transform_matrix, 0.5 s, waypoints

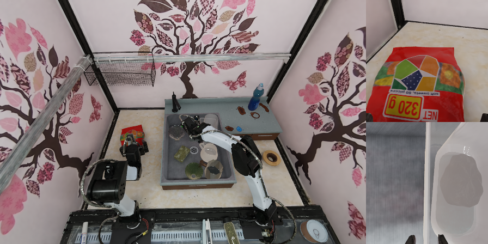R 438 -45 77, 56 -21 -80, -9 -98 20, 21. L 384 354 86, 90 29 -32, 29 -96 -4, 95. Camera -126 62 885, 64 -1 -77, -2 -100 -1
right matrix: 0.824 -0.087 0.560 0.438 0.041 -0.977 -0.211 -0.045 0.565 0.196 -0.801 0.077; gripper: 0.021
left matrix: 0.320 0.287 0.903 0.384 0.055 -0.957 0.285 0.354 0.946 -0.042 -0.322 0.086; gripper: 0.095

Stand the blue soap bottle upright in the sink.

right matrix: 0.825 -0.070 0.560 0.402 0.043 -0.981 -0.187 -0.039 0.563 0.179 -0.807 0.161; gripper: 0.022
left matrix: 0.320 0.288 0.903 0.384 0.055 -0.957 0.286 0.354 0.946 -0.042 -0.322 0.086
